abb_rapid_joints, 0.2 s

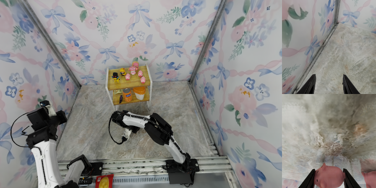R joints 57 126 96 -68 22 -83, 259 -13 32, 23 -31 -92, 63 77 -10, 44. L joints 30 49 59 -44 4 2, 253 432 281, 74 34 -58, 42 -91 1, 48. Camera -100 -71 892, 62 1 -78, -3 -100 -3
T_ROB_R: MoveAbsJ [57.4,125.7,96.1,-68.2,21.8,-82.8], vmax, fine, tool0;
T_ROB_R: g_MoveTo 44.2;
T_ROB_L: MoveAbsJ [29.5,49.4,59.1,-43.9,4.1,1.7], vmax, fine, tool0;
T_ROB_L: g_MoveTo 48.2;

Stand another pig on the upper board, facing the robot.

T_ROB_R: MoveAbsJ [54.7,116.9,89.6,-61.4,13.2,-79.0], vmax, fine, tool0;
T_ROB_R: g_MoveTo 40.2;
T_ROB_L: g_MoveTo 48.6;
